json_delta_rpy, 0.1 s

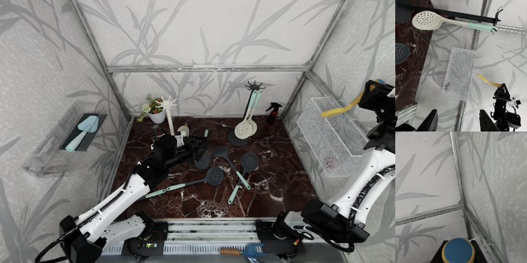R 317 -497 566, 97 -24 5, -23 -96 -14, 24. L 258 30 337, 55 -82 -17, 21 -6 98, 43. Camera -122 60 869, 64 0 -77, 0 -100 -1

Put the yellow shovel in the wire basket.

{"right": {"position": {"x": 0.1, "y": -4.1, "z": -1.5}, "rotation": {"roll": -0.4, "pitch": 0.1, "yaw": -0.7}, "grip": 0.00}, "left": {"grip": 0.46}}
